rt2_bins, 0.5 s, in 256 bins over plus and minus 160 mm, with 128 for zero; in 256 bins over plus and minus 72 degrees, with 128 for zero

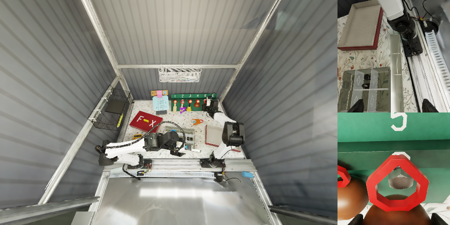R 503 -330 163, 86 -3 -52, -3 -100 1, 67. L 48 -45 261, 4 -77 -64, -95 17 -26, 62. Camera -147 49 897, 61 1 -79, -1 -100 -2

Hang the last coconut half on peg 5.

0 129 127 130 128 127 128 186 128 128 129 128 128 128 87
